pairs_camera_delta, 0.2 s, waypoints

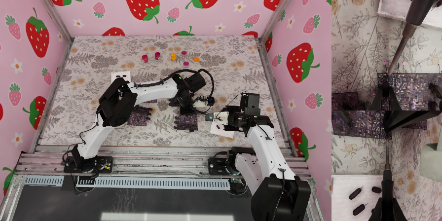R 248 26 850, -25 -8 97, 7 -100 -6, 15. L 125 6 912, 35 45 82, -4 88 -47, 9. Camera 832, -2 -46 -89

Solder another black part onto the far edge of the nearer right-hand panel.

R: position x=+0 y=+0 z=+1 rotation rx=+0.0 ry=+0.0 rz=-0.2 grip=-15 | L: position x=-2 y=+3 z=+3 rotation rx=-0.2 ry=-0.6 rz=+0.0 grip=-9
